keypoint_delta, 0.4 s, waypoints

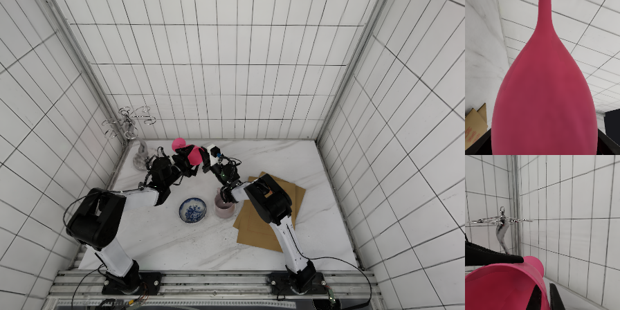R -133 682 601, -65 -29 70, 73 1 68, 8. L -164 693 582, 55 10 83, -21 -95 25, 82. Camera 899, 0 77 64, 100 0 0

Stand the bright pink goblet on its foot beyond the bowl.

R501501501505504506493503495 L500500500506536492491468509
